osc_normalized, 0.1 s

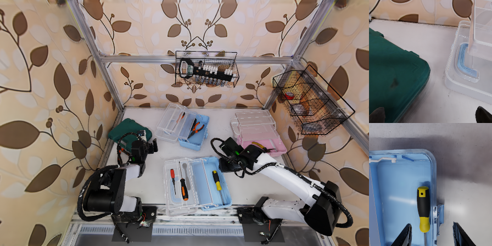R 198 -142 127, 24 15 -96, 15 -98 -11, 42. L 374 292 95, 91 -1 -41, 3 -100 9, 93. Camera -130 60 882, 64 1 -77, 1 -100 0

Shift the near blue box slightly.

[0.002, -0.004, -0.002, 0.000, 0.000, 0.000, 0.09, 0.000, 0.000, 0.000, 0.000, 0.000, 0.000, -1.00]
